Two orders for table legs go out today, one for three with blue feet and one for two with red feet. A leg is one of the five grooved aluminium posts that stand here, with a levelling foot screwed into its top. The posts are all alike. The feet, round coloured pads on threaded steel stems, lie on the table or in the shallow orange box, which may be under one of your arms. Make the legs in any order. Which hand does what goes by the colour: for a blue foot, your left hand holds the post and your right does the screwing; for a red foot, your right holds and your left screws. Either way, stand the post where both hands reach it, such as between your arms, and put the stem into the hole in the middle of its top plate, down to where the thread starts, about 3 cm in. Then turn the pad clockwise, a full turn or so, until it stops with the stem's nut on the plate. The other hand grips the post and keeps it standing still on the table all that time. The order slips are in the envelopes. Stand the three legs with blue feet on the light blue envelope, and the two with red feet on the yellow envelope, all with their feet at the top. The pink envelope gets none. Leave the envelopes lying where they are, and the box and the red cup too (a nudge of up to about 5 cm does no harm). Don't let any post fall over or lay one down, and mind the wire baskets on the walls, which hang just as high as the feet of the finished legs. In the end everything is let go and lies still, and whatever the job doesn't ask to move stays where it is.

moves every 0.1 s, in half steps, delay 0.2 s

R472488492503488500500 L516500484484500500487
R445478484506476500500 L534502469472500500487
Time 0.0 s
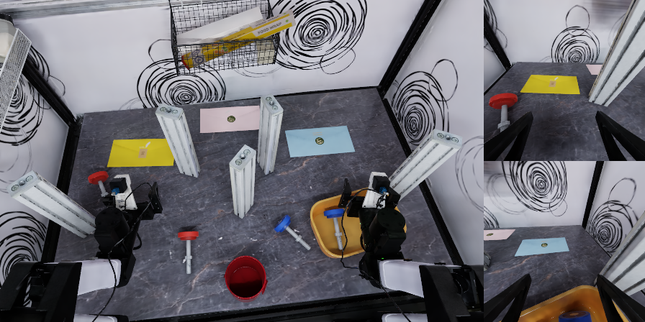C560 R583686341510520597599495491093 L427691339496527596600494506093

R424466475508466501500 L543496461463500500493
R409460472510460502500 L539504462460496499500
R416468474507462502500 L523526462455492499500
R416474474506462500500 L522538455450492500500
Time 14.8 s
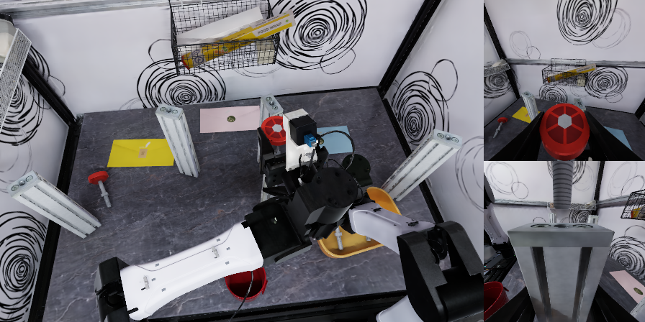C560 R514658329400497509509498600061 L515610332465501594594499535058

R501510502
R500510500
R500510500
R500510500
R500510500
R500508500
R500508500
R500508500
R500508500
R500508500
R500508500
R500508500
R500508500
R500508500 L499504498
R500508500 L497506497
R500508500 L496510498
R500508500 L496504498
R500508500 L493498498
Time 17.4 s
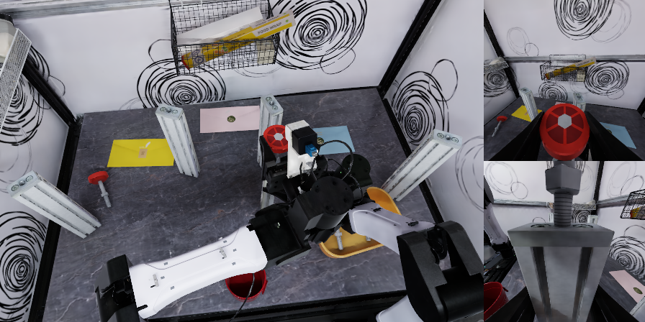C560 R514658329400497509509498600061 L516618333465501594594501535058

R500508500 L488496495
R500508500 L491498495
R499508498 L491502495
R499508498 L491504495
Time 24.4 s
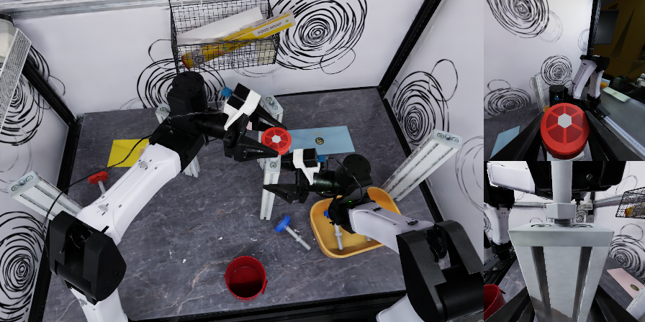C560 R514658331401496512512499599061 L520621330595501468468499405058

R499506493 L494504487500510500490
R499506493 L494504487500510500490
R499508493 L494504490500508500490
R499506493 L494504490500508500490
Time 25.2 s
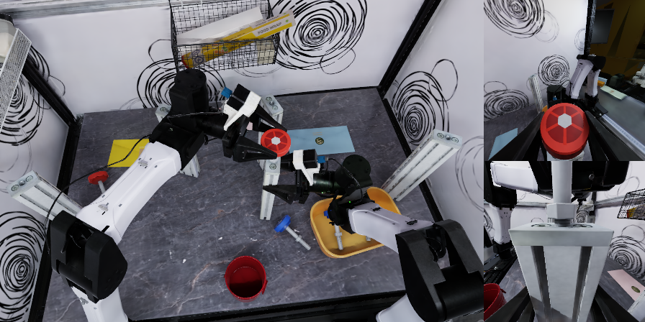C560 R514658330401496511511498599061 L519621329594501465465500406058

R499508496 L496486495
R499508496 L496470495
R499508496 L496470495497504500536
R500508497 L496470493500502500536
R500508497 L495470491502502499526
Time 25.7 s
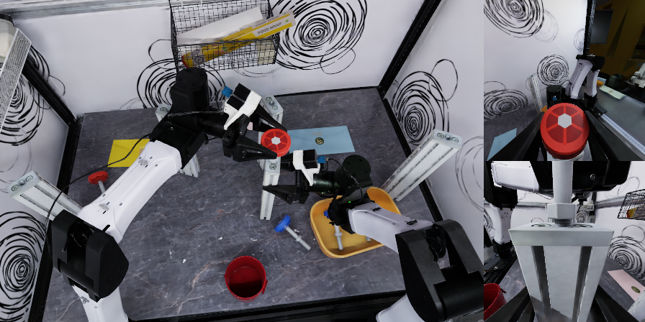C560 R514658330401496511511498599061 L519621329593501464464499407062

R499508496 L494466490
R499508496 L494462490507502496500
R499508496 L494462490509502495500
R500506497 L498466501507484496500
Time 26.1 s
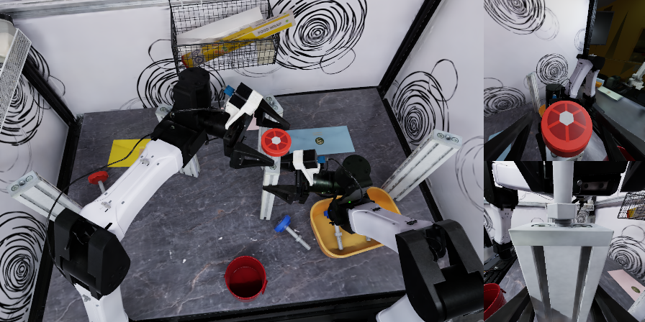C560 R514658330401496511511498599061 L520622329593501463464495407092

R499508496 L502476514505468496500
R499508496 L500482516503452497500
R499508496 L499476511505444496500
R499508496 L498466507509440495500
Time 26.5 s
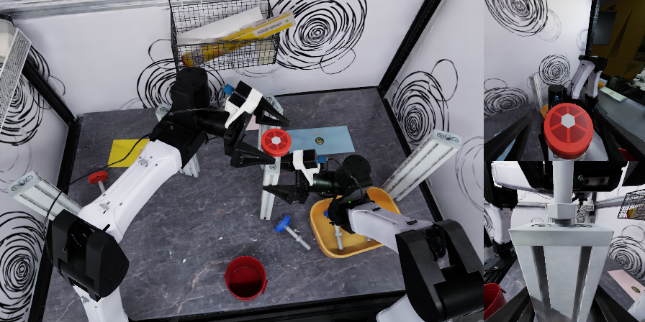C560 R514658330401496511511498599061 L520622330595502469469496405092

R499508496 L496462508510436494500
R499508496 L499466508510436494500
R500508497 L499474511509436495500
R500508497 L494476515506436495500
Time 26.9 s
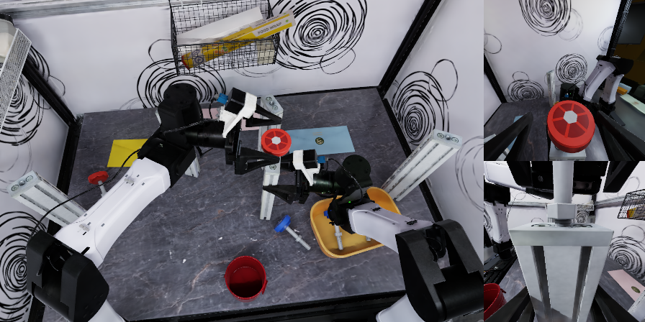C560 R514658330401496511511498599061 L519621331600503495495496400092

R500506497 L490478516506434495500
R499508496 L486476514506434495500
R499506496 L483474514508432494500
R499508496 L479474515508432494500
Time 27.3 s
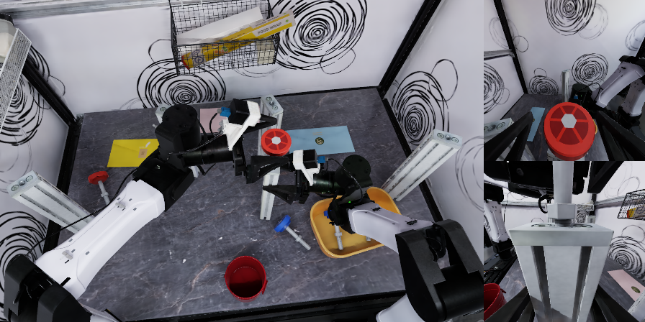C560 R514658330401496511511498599061 L520622332597504522523497403092

R499508496 L476476515506432492500
R499506496 L474476516506432492500
R499508496 L472476516506430492500
R499508496 L468474514506430492500
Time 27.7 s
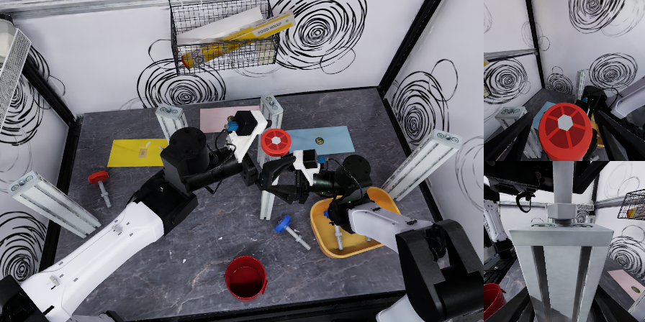C560 R514658330401496511511498599061 L520622332589505545545498411092

R499508496 L463472512507430489500
R500508497 L458472512507430489500
R500508497 L457474510507428489500
R500508497 L455474509507428489500
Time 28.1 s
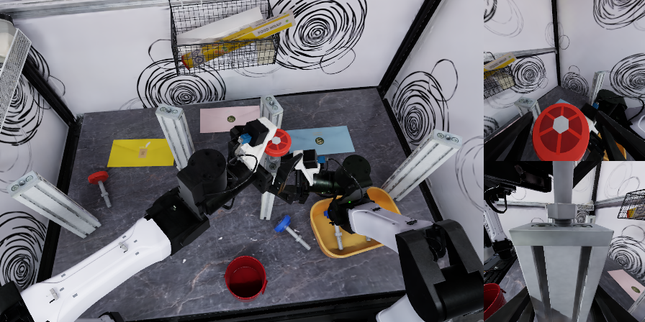C560 R514658330401496511511498599061 L521623333570506571571500429092

R499508496 L458476509507428489500
R499506496 L459480511504430489500
R499508496 L462480511504430489500
R499508496 L461476507505430488500
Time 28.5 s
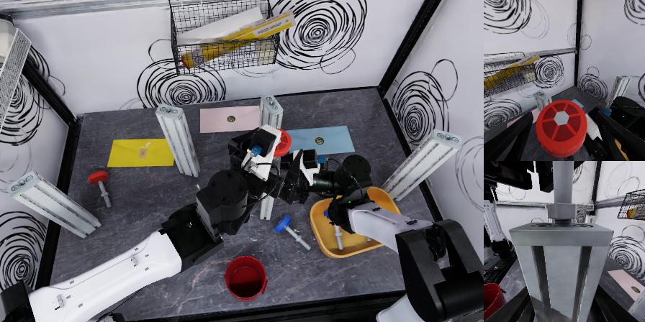C560 R514658330401496511511498599061 L519623333547505588588502453092

R499506496 L461476504505430488500
R499508496 L462478501505430488500
R499508496 L462480498505430488500
R499508496 L462482492504432489484
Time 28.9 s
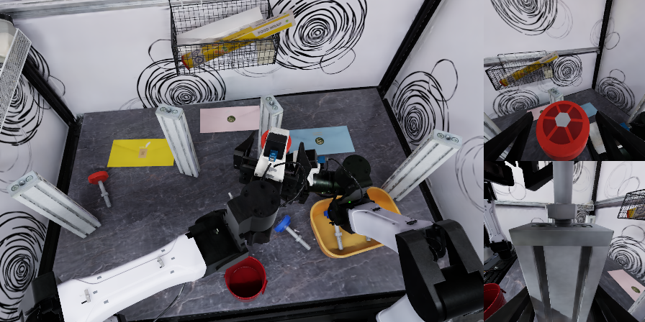C560 R514658330401496511511498599061 L518623334520504598598503480092

R500508497 L464484488505432491484
R500508497 L471488488504438492491
R499508496 L478492490502444493500
R499508496 L487494490502450496500
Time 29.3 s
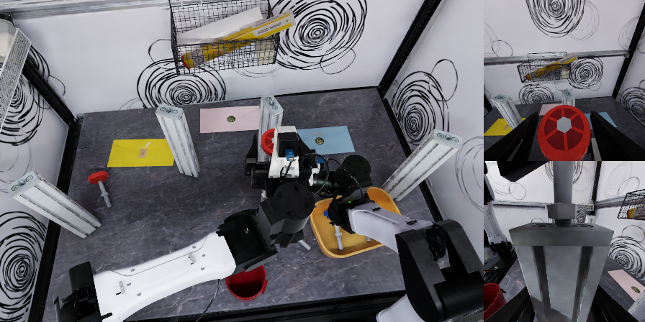C560 R514658330401496511511498599061 L516621334490502600600501510077

R499506496 L485496489500462497500
R499508496 L486500486499476498500
R499508496 L486498486499486498500
R499506496 L488494486500490497500
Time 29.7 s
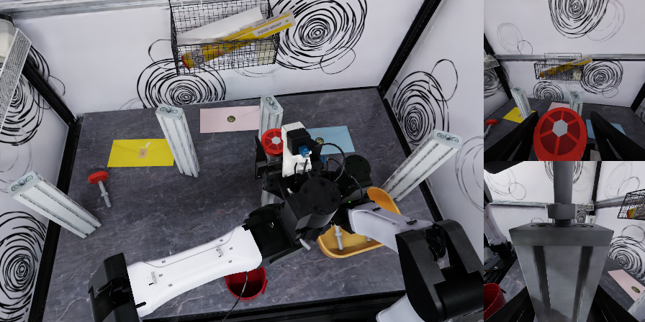C560 R514658330401496511511498599061 L516621335470501595595499530077

R500508497 L493496488502494499500
R500508497 L495498488
R499508496 L497500490
R499508496 L499504493
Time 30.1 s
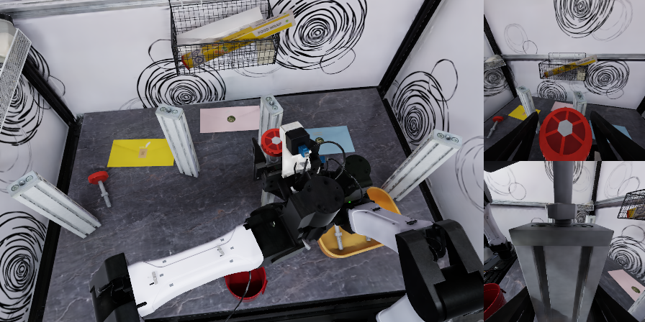C560 R514658330401496511511498599061 L515620334466501594594499534077

R499508496 L497506497
R500508497
R499508496
R499506496
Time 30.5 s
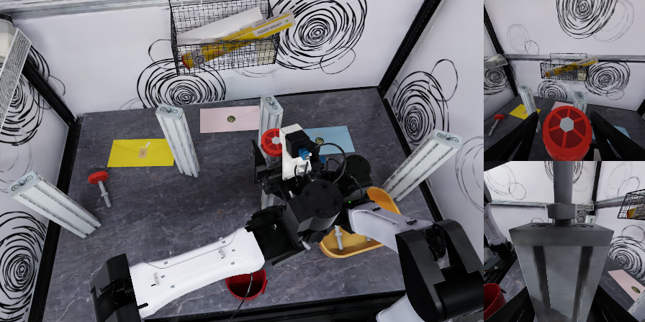C560 R514658330401496511511498599061 L515620333465501594594498535077

R499506496
R500508497
R499508496
R499508496
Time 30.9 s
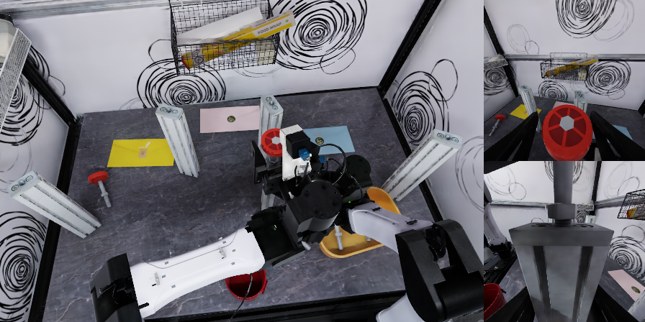C560 R514658330401496511511498599061 L515621333465501594594499535077

R499508496
R499508496 L497496500
R499508496 L497496500
R499508496 L497496500
R500506497
R500508497
R499508496
R499508496
R499508496
R499508496
R499506496 L499496498499500498462
R499508496 L499498498499500498462
R500508497 L500496500500500497481
R500508497 L497496500502498499482
R500508497 L497496500502498499482
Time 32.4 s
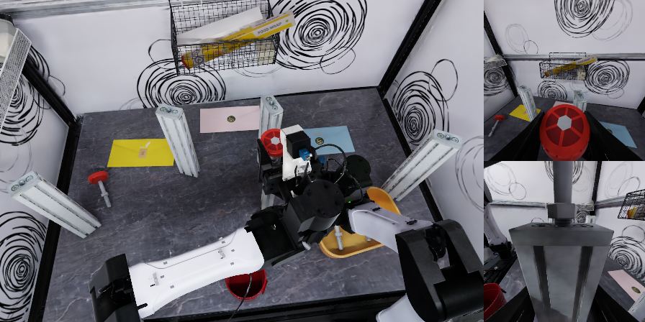C560 R514658330401496511511498599061 L515621333466501594594500534058

R499508496 L497496500502498499482
R499508496 L510500502502514499490
R499508496 L522502505502530499490
R500508497 L524500503502546499490
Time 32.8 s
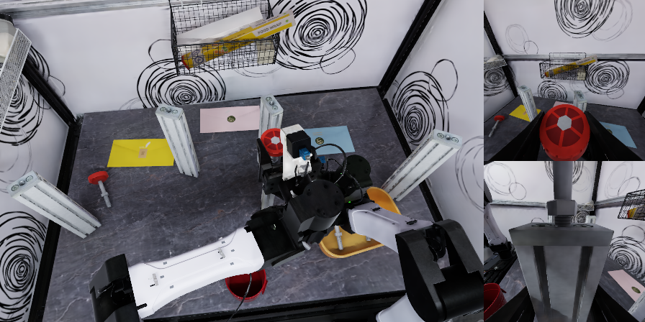C560 R514658330401496511511498599061 L515620333466501594594500534058

R500508497 L525500502502556499490
R500508497 L528500500502562499490
R499508498 L530502498502564499490
R499508498 L531502497502564499490
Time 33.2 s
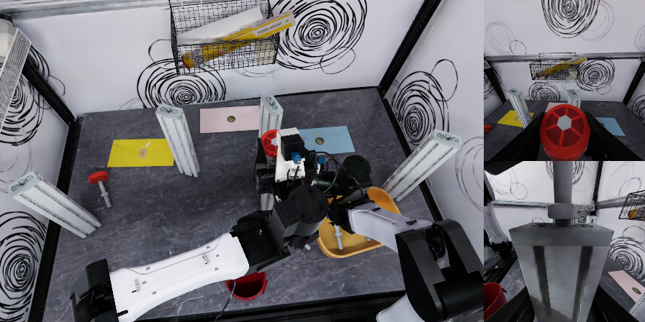C560 R514658330401496510510498599061 L515621333480501598598500520058

R499508498 L531500497502564499490
R500508500 L530500496500564497490
R500508500 L530500493502566496490
R500508500 L529500491502568496490
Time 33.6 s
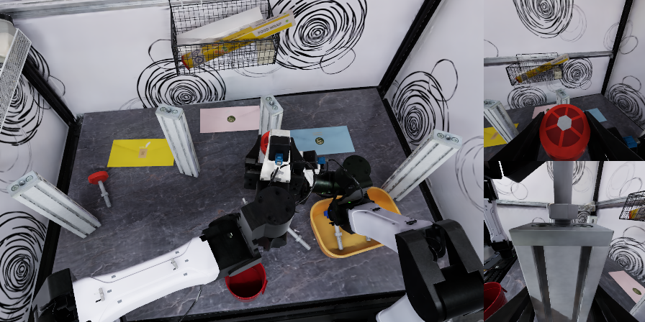C560 R514658330401496509510497600061 L517621333508501600600501492058

R499508498 L528500490502568496490
R499508498 L528500487502566496490
R500508500 L527500485502566496490
R500508500 L527500482500566497490
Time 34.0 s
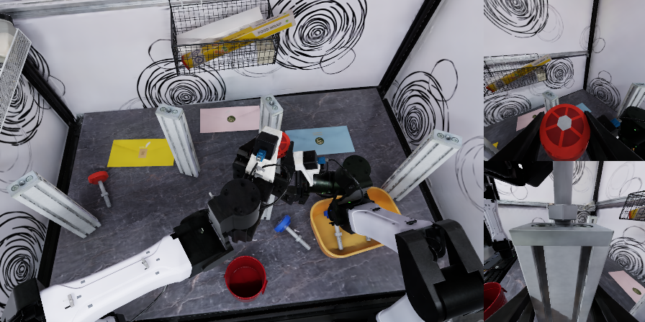C560 R514658330401496510510497599061 L517621333536502593593501464058

R499508498 L524500482500568497490
R499508498 L525500479499568496490
R500508497 L522500476499568496490
R499508496 L521500472499568496490
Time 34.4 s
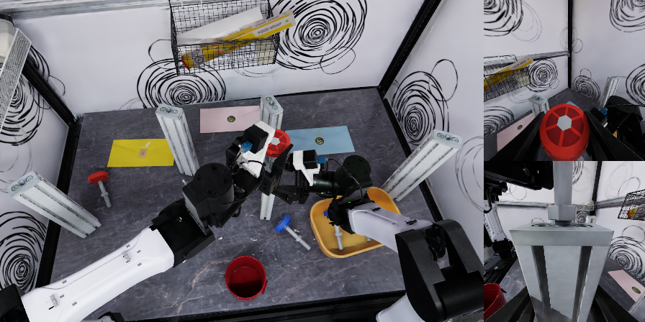C560 R514658330401496511511498599061 L518621333563502578578501437058

R499506496 L520500470499570496490
R499506496 L517500470499570496490
R499508496 L518500472499572496490
R502508496 L519500473497572497490
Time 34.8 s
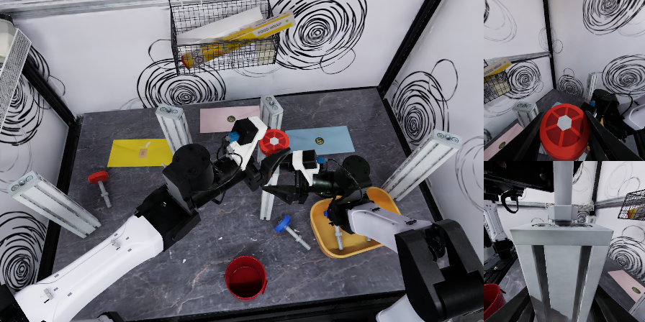C560 R513658330401496511511498599061 L519621332579502561561501420058

R503508497496496498490 L519500473497572497490
R502508496496496498490 L517502473496572498490
R502508496 L515500472496572498490
R502508496 L511502470496572498490
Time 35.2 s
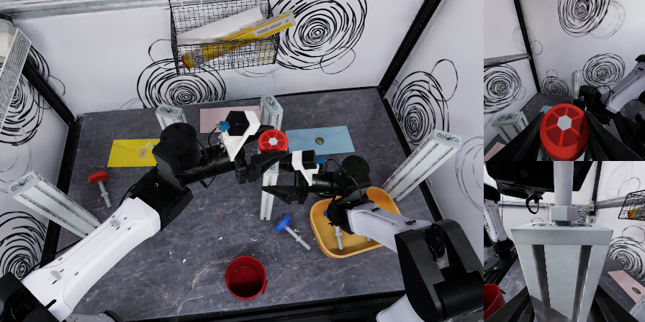C560 R513658330401496511511498599061 L519621331594502533533502406058

R500508494497496497490 L510502468496572498490
R499506493497494497490 L506502466494574500490
R499506493499494498490 L503502466494574500490
R499506493500494497490 L504502473494568500490
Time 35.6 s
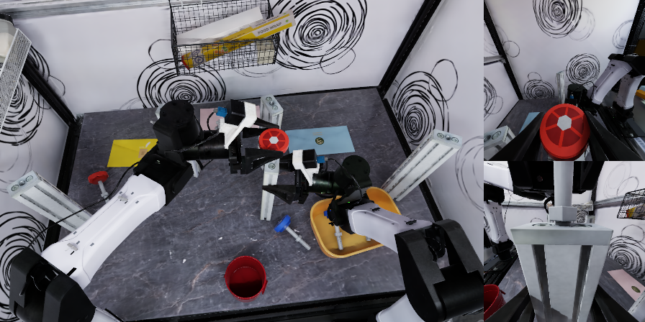C560 R513658331401496512512499599061 L519621331600502505505502400058

R499506490500494497490 L502502480496560501490
R498506491500494497490 L504502486494556502490
R498506491500494497490 L504502489494540502490
R499506490500494497490 L501502489496526501490
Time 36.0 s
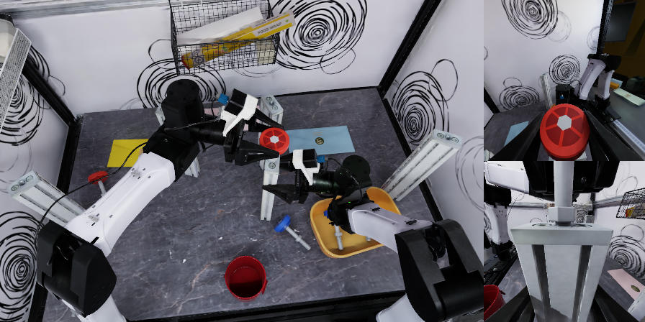C560 R514658331401496512512499599061 L519622330598501481481502402058

R501506492500494497490 L500502487496516501490
R501506492500494497490 L499502490496514501490
R498506491500494497490 L499502490496514501490
R498506491500494497490 L499502490496514501490
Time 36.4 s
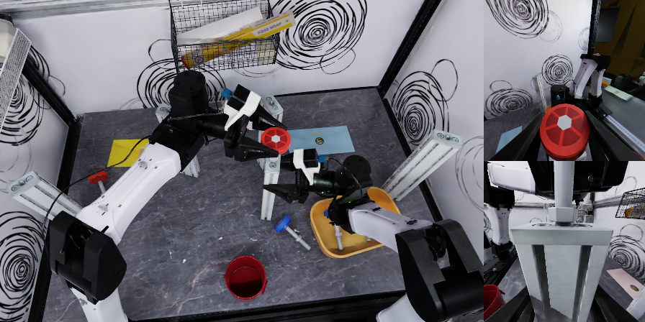C560 R514658331401496512512499599061 L520622330595501469469501405058

R498506491500494497490 L499502490496512501490
R499506493500494497490 L499502490496508501490
R499506493 L499502493496506501490
R499506493 L500502494494504502490
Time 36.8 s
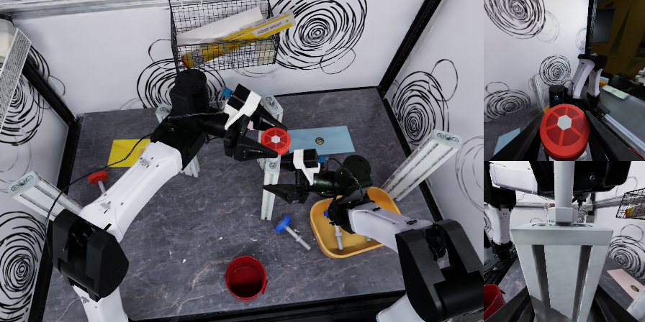C560 R514658331401496512512499599061 L520622330594501466466502406058

R499506493 L500502494494502502490
R499506493 L500502494
R499506493 L500502497
R498506494 L500500497
